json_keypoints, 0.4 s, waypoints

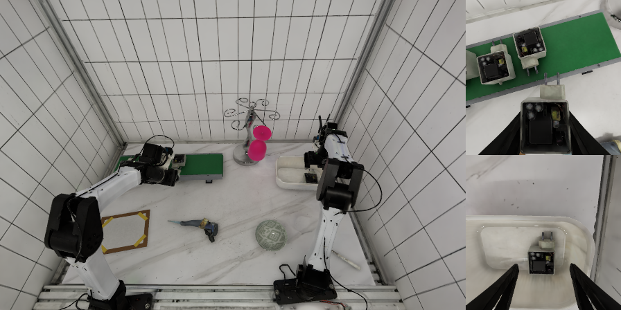R 457 -480 82, 22 -3 -97, -17 -99 -1, 76. L 440 166 114, 48 -18 -86, -32 -95 2, 59. Camera -135 -68 860, 67 -4 -74, -9 -100 -2
{"right": {"points": [430.3, -475.7, 199.1, 465.0, -432.4, 82.4, 448.8, -526.7, 81.8]}, "left": {"points": [381.8, 188.6, 216.5, 426.8, 129.2, 114.5, 452.4, 203.7, 112.8]}}

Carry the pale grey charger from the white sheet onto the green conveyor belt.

{"right": {"points": [431.7, -472.5, 183.7, 458.7, -429.7, 64.7, 439.3, -524.1, 65.3]}, "left": {"points": [465.0, 89.9, 228.9, 528.3, 49.9, 129.5, 533.8, 115.2, 128.4]}}
